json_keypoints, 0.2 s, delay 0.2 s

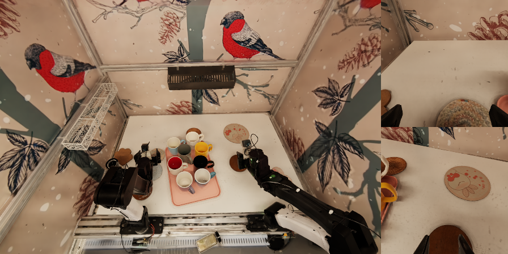R 303 -205 148, 87 13 -48, 19 -98 9, 30. L 360 315 93, 95 15 -26, 14 -99 -7, 93. Camera -124 59 873, 65 0 -76, -2 -100 -2
{"right": {"points": [198.9, -220.0, 206.0, 298.0, -180.6, 145.8, 307.5, -229.1, 150.0]}, "left": {"points": [245.6, 296.2, 123.8, 367.8, 258.9, 88.3, 352.1, 370.5, 96.8]}}

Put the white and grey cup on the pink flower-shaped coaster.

{"right": {"points": [184.1, -150.3, 260.1, 228.6, -101.2, 157.2, 258.7, -137.7, 164.0]}, "left": {"points": [245.6, 296.2, 123.8, 367.8, 258.9, 88.4, 352.1, 370.5, 96.8]}}
